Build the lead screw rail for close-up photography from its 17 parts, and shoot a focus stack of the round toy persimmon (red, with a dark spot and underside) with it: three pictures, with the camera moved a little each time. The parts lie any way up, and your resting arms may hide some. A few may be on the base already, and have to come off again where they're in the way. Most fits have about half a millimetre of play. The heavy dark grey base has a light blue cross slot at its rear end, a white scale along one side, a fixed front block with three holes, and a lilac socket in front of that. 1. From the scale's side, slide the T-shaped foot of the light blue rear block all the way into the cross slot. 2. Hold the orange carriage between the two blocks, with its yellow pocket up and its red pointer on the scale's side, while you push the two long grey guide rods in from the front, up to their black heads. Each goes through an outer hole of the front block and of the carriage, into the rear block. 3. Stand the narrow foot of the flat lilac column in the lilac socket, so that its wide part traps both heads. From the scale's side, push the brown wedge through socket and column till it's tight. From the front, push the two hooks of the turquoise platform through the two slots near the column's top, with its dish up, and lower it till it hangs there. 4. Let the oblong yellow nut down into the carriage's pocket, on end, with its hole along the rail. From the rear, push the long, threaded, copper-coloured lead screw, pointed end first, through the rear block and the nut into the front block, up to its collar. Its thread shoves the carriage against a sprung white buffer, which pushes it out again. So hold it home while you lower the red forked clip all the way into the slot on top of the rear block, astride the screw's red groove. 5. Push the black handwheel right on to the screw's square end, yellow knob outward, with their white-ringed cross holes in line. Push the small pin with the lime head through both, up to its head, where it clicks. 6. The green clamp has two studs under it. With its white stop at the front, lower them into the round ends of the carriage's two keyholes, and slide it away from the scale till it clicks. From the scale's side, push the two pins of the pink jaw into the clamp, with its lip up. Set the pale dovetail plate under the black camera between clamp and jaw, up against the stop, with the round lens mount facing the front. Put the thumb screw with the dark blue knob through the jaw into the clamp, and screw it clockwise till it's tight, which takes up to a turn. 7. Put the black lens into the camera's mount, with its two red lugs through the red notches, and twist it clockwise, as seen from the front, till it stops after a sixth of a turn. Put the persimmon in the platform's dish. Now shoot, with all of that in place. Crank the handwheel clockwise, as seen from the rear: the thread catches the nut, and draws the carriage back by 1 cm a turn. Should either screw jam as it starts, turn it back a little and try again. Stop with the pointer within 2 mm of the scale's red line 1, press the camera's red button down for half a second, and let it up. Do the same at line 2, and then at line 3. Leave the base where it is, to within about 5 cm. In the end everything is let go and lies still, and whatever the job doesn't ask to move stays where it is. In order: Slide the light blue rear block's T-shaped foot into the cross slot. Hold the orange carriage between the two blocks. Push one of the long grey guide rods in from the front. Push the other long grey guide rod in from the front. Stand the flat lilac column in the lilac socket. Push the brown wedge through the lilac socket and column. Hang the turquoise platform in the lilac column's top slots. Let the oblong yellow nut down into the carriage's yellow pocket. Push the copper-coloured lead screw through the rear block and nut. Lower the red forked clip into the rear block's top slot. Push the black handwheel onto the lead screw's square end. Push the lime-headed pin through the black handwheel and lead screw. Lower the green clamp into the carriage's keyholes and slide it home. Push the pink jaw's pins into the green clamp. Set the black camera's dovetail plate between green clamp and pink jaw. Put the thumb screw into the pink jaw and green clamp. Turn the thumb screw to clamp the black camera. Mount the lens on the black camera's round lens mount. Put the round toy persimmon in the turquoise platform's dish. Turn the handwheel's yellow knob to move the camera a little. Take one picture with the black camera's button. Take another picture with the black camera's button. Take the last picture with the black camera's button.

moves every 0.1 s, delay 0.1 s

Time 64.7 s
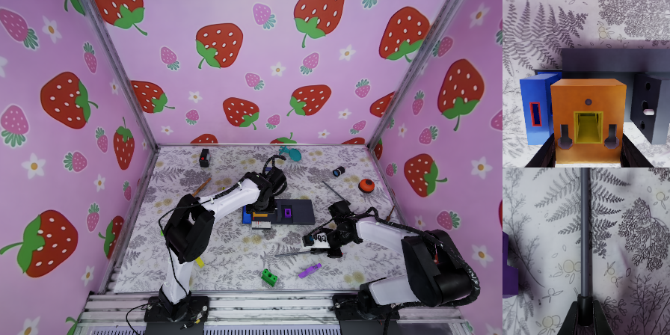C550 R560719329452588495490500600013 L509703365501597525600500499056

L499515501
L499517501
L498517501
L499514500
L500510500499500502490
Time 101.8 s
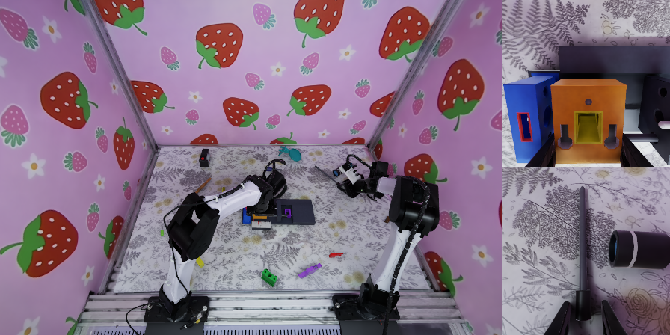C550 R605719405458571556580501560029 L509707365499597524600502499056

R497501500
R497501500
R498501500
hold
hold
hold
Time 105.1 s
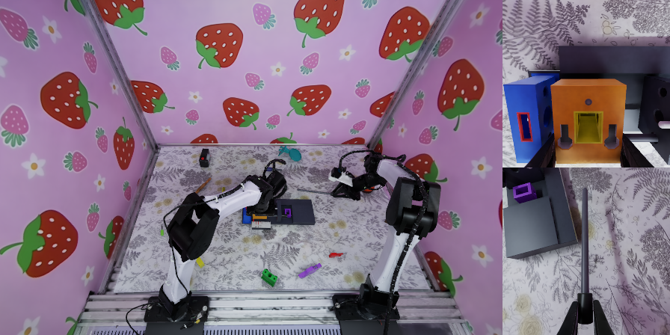C550 R586706381437577504521512597014 L509707365499597524600502499056

R472504469488484514490
R475502474489488513490
R481497480491492511490
R482493484493496509490
R482490487494498507490
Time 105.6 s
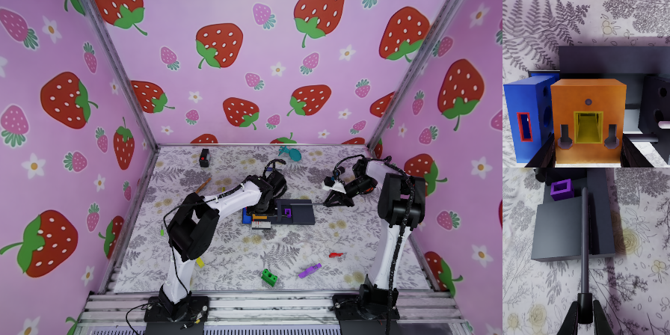C550 R580711375432572487505522597014 L509707365499597524600502499056

R482490489494500507490
R482491489494501506490
R484492489494502506490
R486492489494502505490
R490492491495502504490
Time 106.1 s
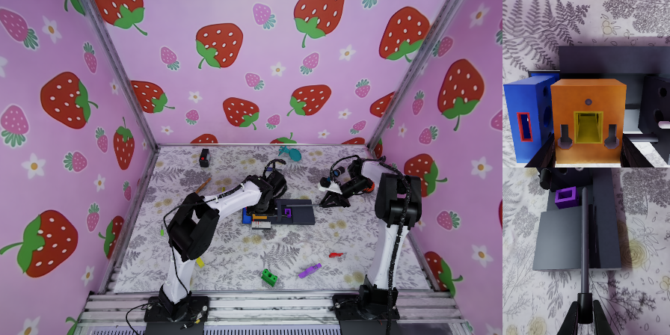C550 R575712374431571485502523597014 L509707365499597524600502499056

R494491494496501504490
R495491494496501504490
R496491493495501504490
R496491493495501504490
R496490493495501504490
R496491492495501504490
R496491492495501504490
R496491492495501504490
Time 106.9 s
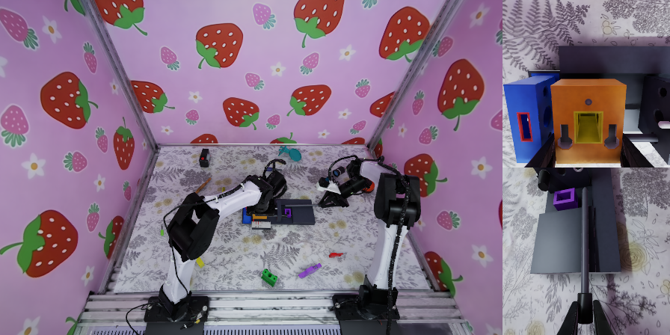C550 R574711374431571485503524597014 L509707365499597524600502499056

R496492493496501503490
R498494495497501502490
R499497497
R500498499
hold
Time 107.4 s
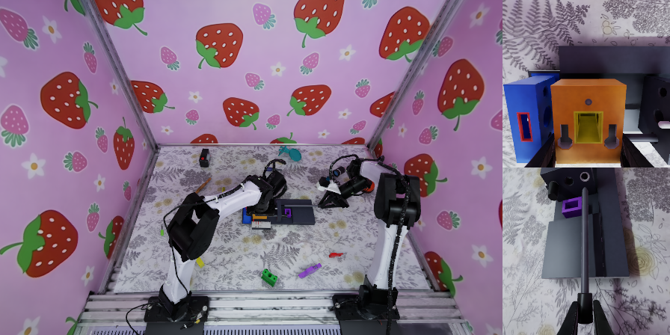C550 R573710373429568483503527596014 L509707365499597524600502499056

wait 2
R497499501
R494499501
R492499501
R490499501
R489499502503500501490
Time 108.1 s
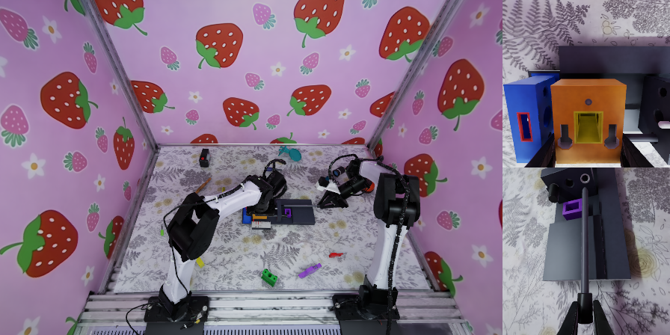C550 R572710372429568482503529596014 L509707365499597524600502499056

R489499502503500501490
R492499502503500500490
R495497502503500500490
R497497502503500500490
R498497502503500500490
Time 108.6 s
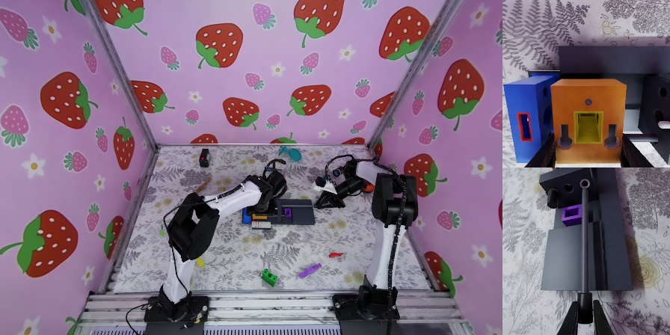C550 R570710373428567482503529596014 L509707365499597524600502499056

R498497502503500500490
R498497501503500500490
R498497501503500500490
R499497501
hold
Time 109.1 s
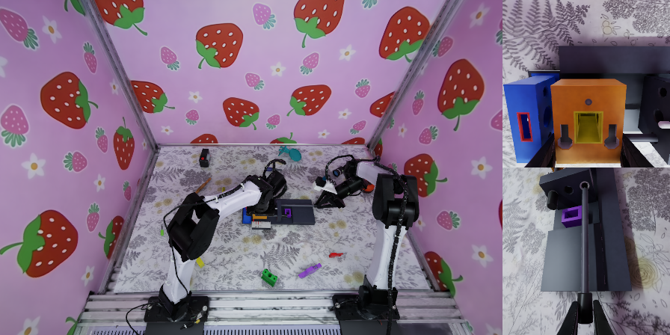C550 R570710373428568484503527596014 L509707365499597524600502499056

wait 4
R499500500
R499499501
R498500500
R498500500
R497500500
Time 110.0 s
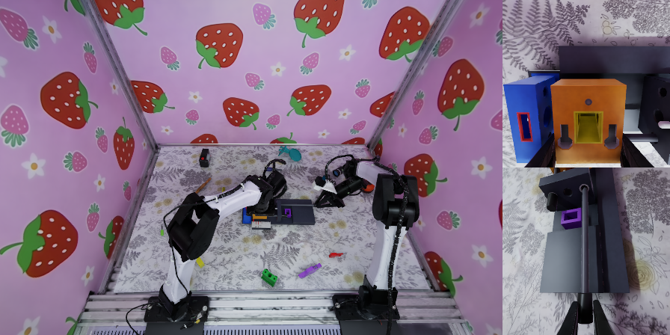C550 R569709373428568484503526596014 L509707365499597524600502499056

R497500500
R497500500
R498500500
hold
hold
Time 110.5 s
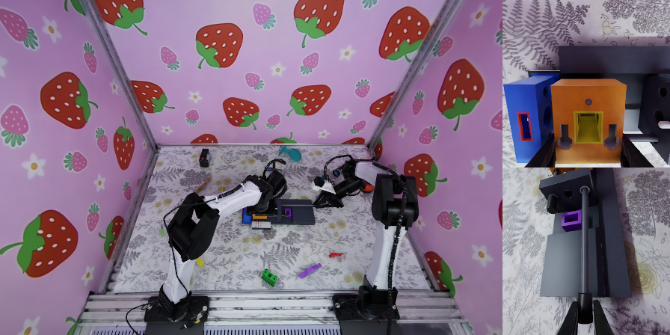C550 R568710373428568484503527596014 L509707365499597524600502499056

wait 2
R497499500
R494500500
R494500501
R493500501
R493501501
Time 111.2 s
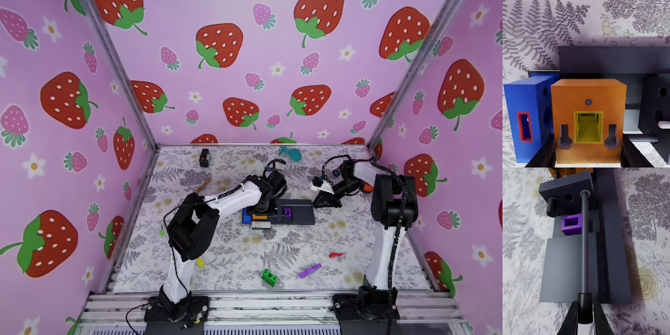C550 R566710373428568484503526596014 L509707365499597524600502499056

R493501500
R493500501
R493500500
R494500501
R493501501
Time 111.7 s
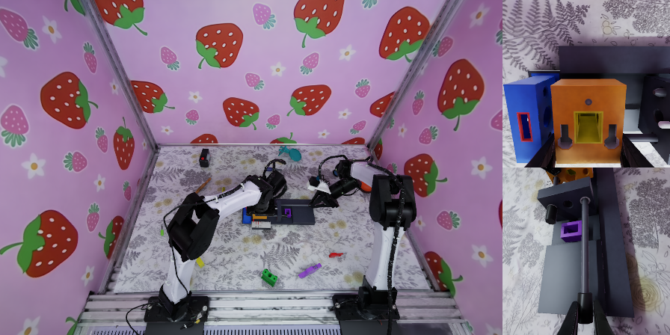C550 R563709373428568484503526596014 L509707365499597524600502499056

R492501501
R493501501
R493500501
R493500501
R494500501
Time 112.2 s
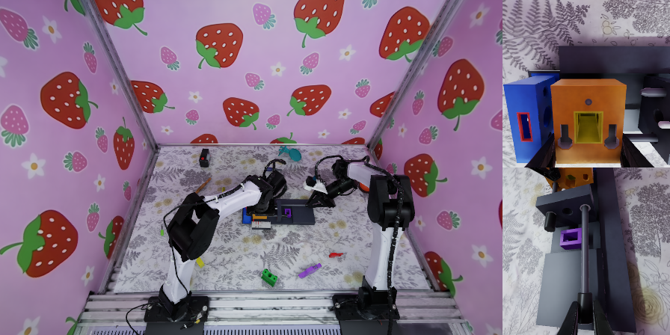C550 R560710373428568483503526596014 L509707365499597524600502499056

R493501501
R493501501
R493501501
R493500501
R493500501
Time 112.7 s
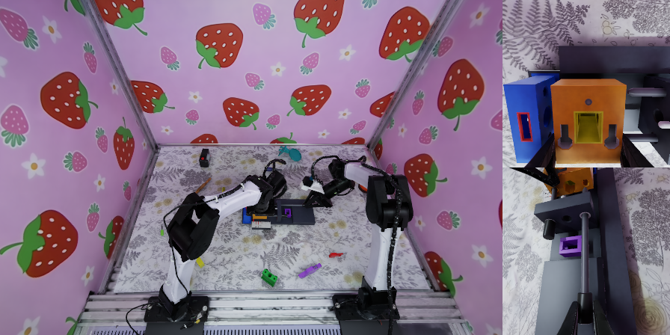C550 R557710373428568483503527596014 L509707365499597524600502499056

R494500501
R493501501
R492501501
R493501501
R493500501
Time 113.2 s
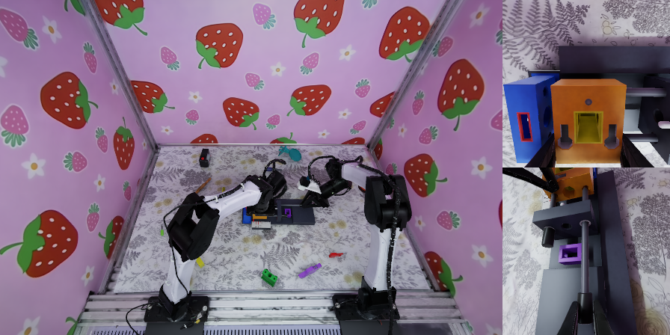C550 R554710373428568484503527596014 L509707365499597524600502499056

R492500501
R492501501
R490501502
R490501501
R492501501
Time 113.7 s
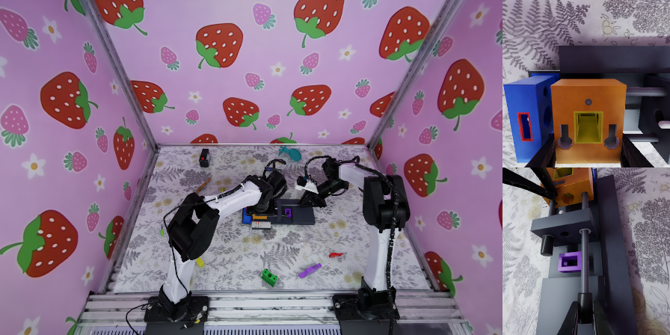C550 R551710373428568483504528596014 L509707365499597524600502499056

R492501501
R491501501
R492501501
R494500501
R497501501
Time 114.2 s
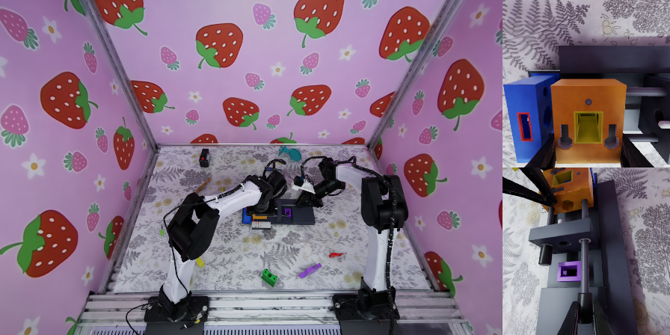C550 R548710373428568484504527596014 L509707365499597524600502499056

hold
hold
hold
L500500500500500500514
L500500500500500500512
L500500500500500500511
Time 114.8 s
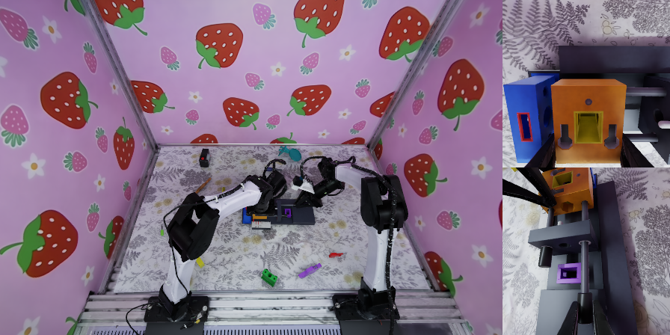C550 R548710373428568484504527596014 L510707366500597526600500499067

L495503495498500502500
L493505492496501503500
L493505492496501503500
L494505492496501503500
L495505492497501503500
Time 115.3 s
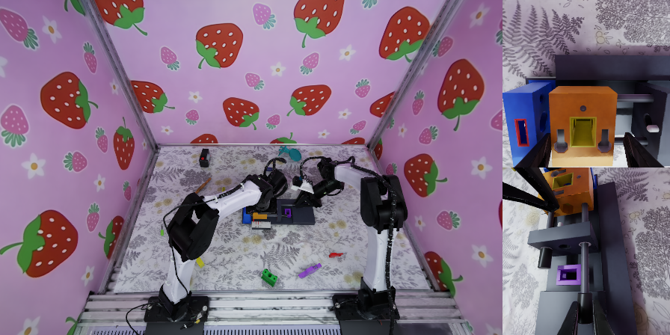C550 R547710373428568484503527596014 L510706367500596526600500499067

L496504494497501502500
L497503496
L498503497
L500503497
L500502498
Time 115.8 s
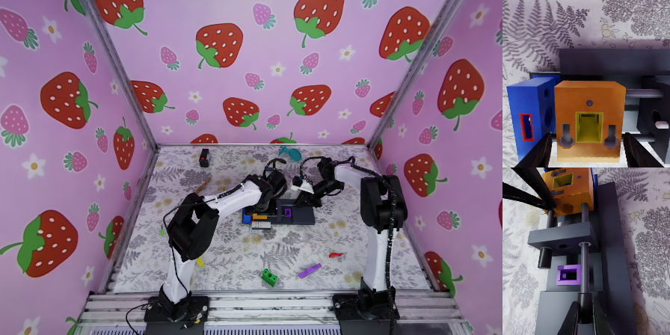C550 R547710373428568484503527596014 L509707365499597524600502499067

L500502499
L500502499
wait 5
R497500500
R494500500
R494500501
R491500501
R488499501
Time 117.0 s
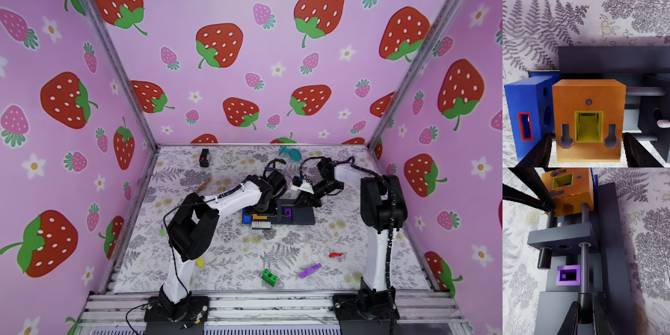C550 R547710373428568484503526596014 L509707365499597524600502498067

R489499501
R488499501
R489499501
R489499501
R488499502
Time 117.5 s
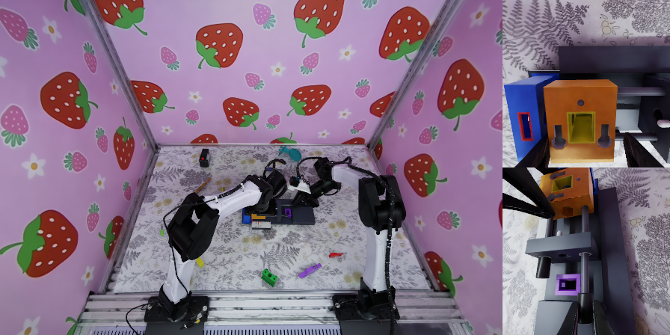C550 R544710373428568484503526597014 L509707365499597524600502498067

R488499503
R488499503501500500490
R486498504
R484498504
R486498504
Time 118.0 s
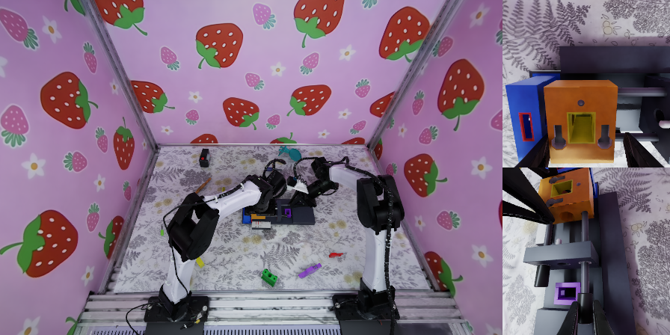C550 R541710374429568484502525597014 L509707365499597524600502498067

R487498504
R487498505
R488498505
R487499505
R485500505
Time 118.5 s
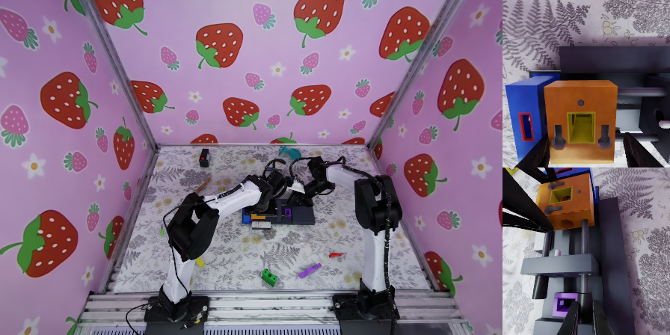C550 R539710374429569484502525597014 L509707365499597524600502498067

R485500505
R482501504
R480501504
R479501504
R480500502
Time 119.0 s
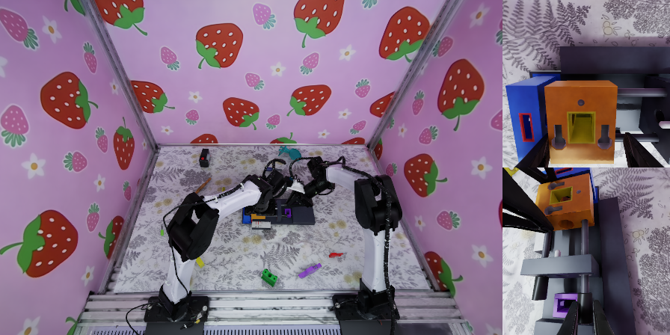C550 R539710374429569484503526597013 L509707365499597524600502498067

R500500500500500500490
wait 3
R501500501499500501490
R504500500499501502490
R505500500498501502490
R502500500
R500500499499500501490
hold
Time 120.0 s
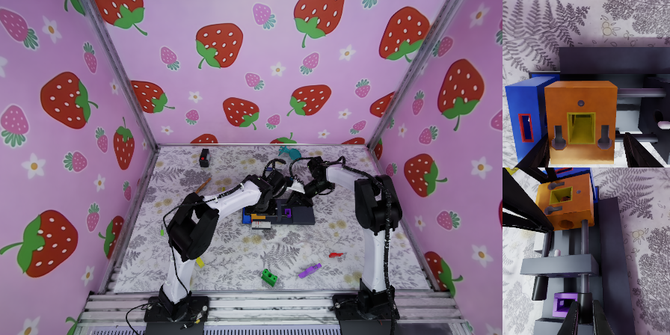C550 R539710374429569484503525597014 L509707365499597524600501498067

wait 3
R497500500
R494500500
R491500501
R492500502
R495500502
R498500501
R498500501
R498500501
R498500501
R497500501
R496500501
R494500501
R494500501
R494500501
R494500501
R495500501
R495500501
R495500500
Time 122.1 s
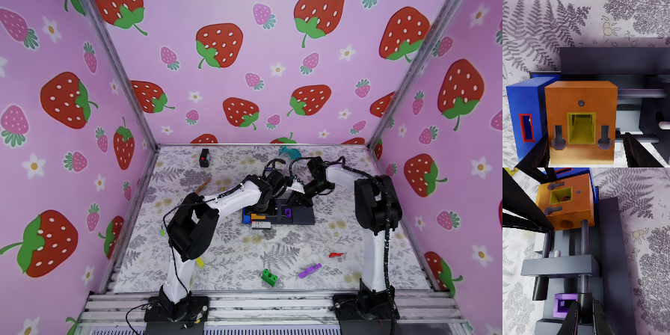C550 R539710373429569484503526596013 L509707365499597524600502498067

R493501500
R490501500
R488501500
R485502501
R483502501499500500490
R500500500
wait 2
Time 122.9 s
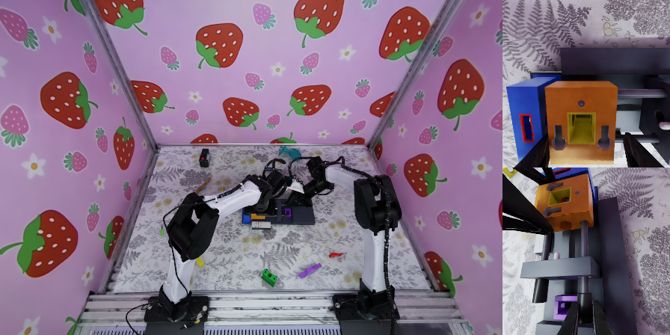C550 R538710373429569484504527596013 L509707365499597524600502498067

hold
R503501500
R506501500
R508502499
R509502499
R507501500501500501490
R504500501
R504500501
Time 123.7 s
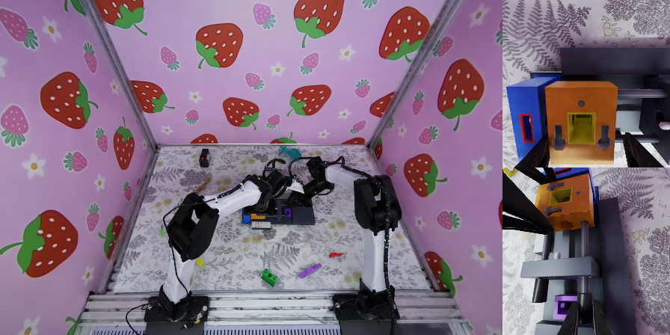C550 R538710374429569484503526596013 L509707365499597524600502498067

R505500501
R505500501
R505500501
R505500501
R505500501
R504500501
R503500500
R503500500
R502500500
R502500500
R502500499
hold
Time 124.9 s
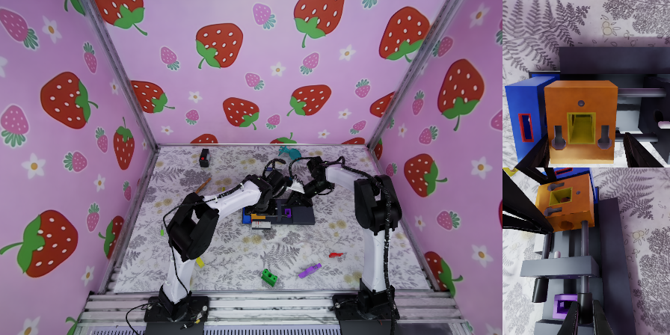C550 R539710374429569484503526597013 L509707365499597524600501498067

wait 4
R497499500
R495497501
R492496502501499499490
R492496502
R496497502
R499499501500500499490
R499499501
R499499501
R498499501
R497499500
R496499502501500500490
R495499504
R496499502
R496499501
R496499502
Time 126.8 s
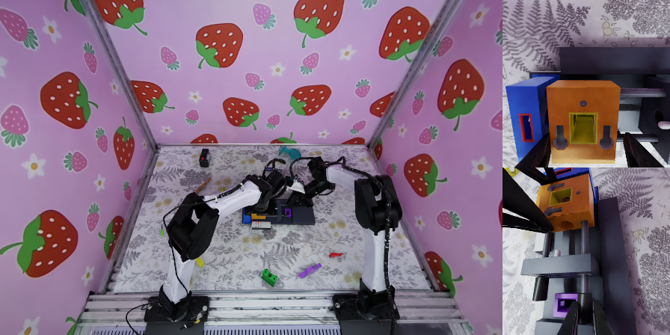C550 R539710374429568484503527596014 L509707365499597524600502498067

R496499502
R496499501
R496499501
R494500502
R491500501
R490501501
R490501501
R490501501500500499490
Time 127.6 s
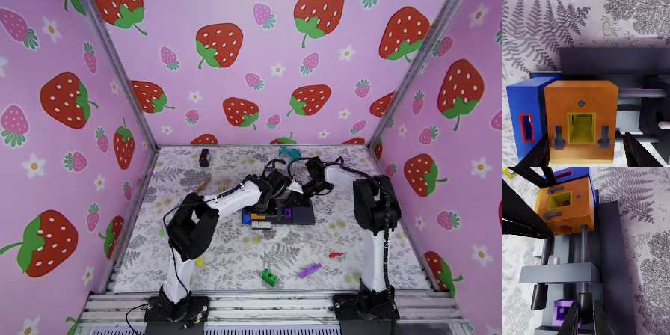C550 R537710374429568484503526597014 L509707365499597524600502498067

R489502501
R489501501
R489501501
R492501501
R495501501
R498502501499500499490
R500502500
R497501501
R494500502501500500490
R494500503
R494501502
R494501502
R494501502
R494501502
R494501502
R494500502
R495500502
R499500500
R502500499
R504500498
R505500497
R508500497
R511501497
R511501497
R510501498
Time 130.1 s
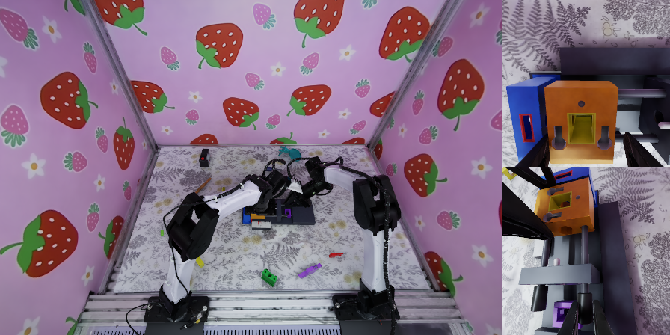C550 R537710374429568484503526596013 L509707365499597524600502498067

R508501499
R508500499
R508501499
R508501499
R508500499
R508501499
R507500499
R507500499
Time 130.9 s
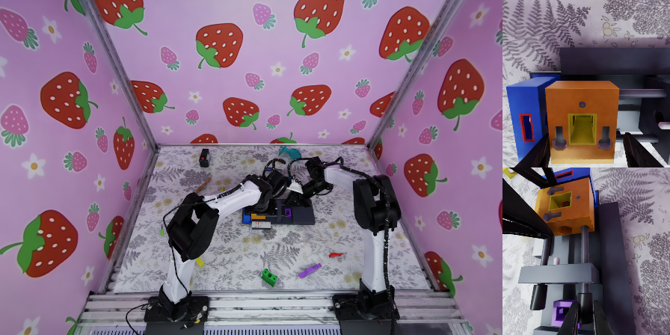C550 R537710374429568484502525597014 L509707365499597524600502498067

R505501499
R503501499
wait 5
R499502501
R497504502499501498490
R498503501
R499502500500500499490
hold
hold
R499502500
R499502500
R496502500
R494502500500499499490
R494501501
R497502501
R498502501
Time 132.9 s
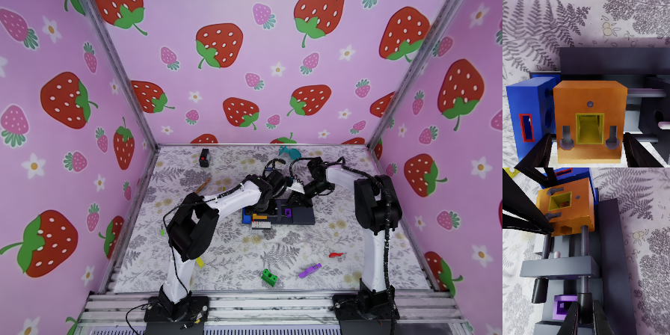C550 R538710374428568484503526596014 L509707365499597524600502498067

R498502501
R498502501
R498502502
R498502502
R496501503
R493500504501500499490
R493499504
R491499504
R491498505
R492499505
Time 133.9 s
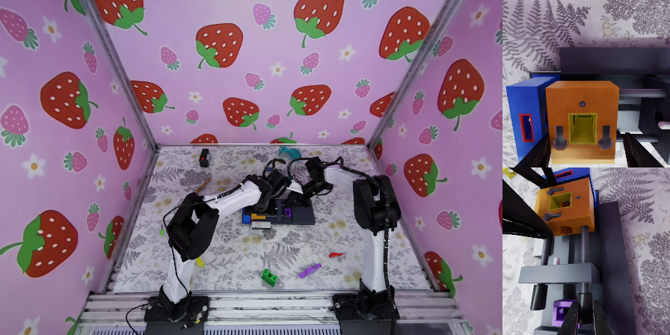C550 R537710374429568484503526597014 L509707365499597524600502498067

R491499505
R488499505
R489500502
R489500501
R492500501
R496500502
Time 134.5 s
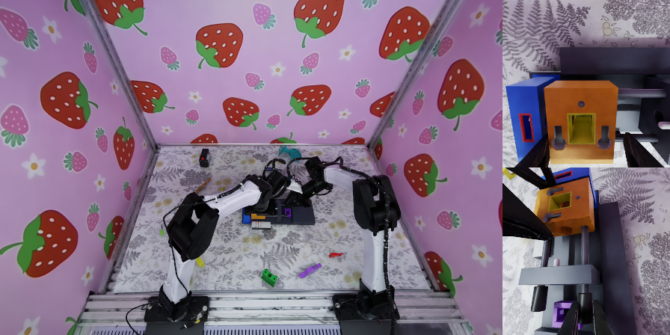C550 R536710374429568484503526596013 L509707365499597524600502498067

R498499503
R499499503
R497500502
R494500502
R494500502
R494500501
R494500501
R494500501
R494500501
R495500501
R495500501
R495500502
R492500500
R490499499501499501490
R487499498501498502490
R485499496501498503490
R485499496501498503490
R483497497501498503490
R487496498500499503490
R484495499500499504490
R482494500500499504490
